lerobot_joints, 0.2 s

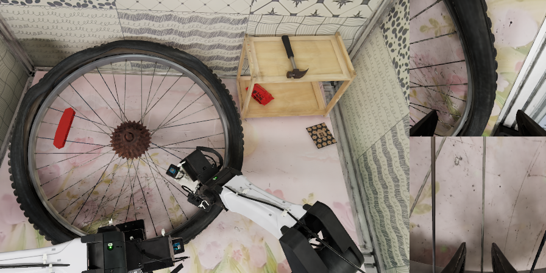R joints 43 97 58 -32 5 -25, 276 -73 51, 28 15 -95, 88 -44 19, 32. L joints -77 81 59 -64 -15 2, 97 77 116, 24 -1 -97, -95 -21 -23, 93. Camera 5 -56 881, 48 -3 -88, 2 -100 4
{"right_j1.pos": 42.9, "right_j2.pos": 97.3, "right_j3.pos": 58.4, "right_j4.pos": -31.9, "right_j5.pos": 5.0, "right_j6.pos": -24.6, "right_grip.pos": 35, "left_j1.pos": -77.0, "left_j2.pos": 80.9, "left_j3.pos": 58.7, "left_j4.pos": -64.0, "left_j5.pos": -15.4, "left_j6.pos": 1.6, "left_grip.pos": 100}

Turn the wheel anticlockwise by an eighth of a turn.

{"right_j1.pos": 42.9, "right_j2.pos": 97.3, "right_j3.pos": 58.4, "right_j4.pos": -31.9, "right_j5.pos": 5.0, "right_j6.pos": -24.6, "right_grip.pos": 0, "left_j1.pos": -77.0, "left_j2.pos": 80.9, "left_j3.pos": 58.7, "left_j4.pos": -64.0, "left_j5.pos": -15.4, "left_j6.pos": 1.6, "left_grip.pos": 100}
